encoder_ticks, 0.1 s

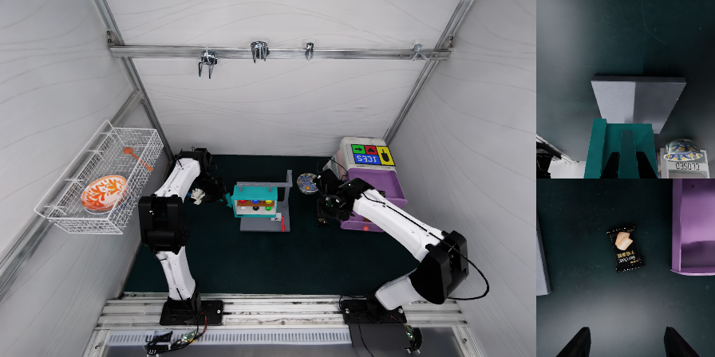R joints 32 87 76 -64 15 37, 292 -174 170, 33 -9 -94, -13 -99 5, 57. L joints -3 111 97 -77 25 -91, 363 224 144, -2 -42 -91, 100 -1 -2, 10. Camera -125 64 865, 64 -2 -76, -1 -100 1
2412,3038,2907,1318,2216,2464,57,2019,3309,3155,1176,2328,1008,10

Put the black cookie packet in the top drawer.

2373,3076,2862,1407,2182,2359,58,2019,3309,3155,1176,2328,1008,0
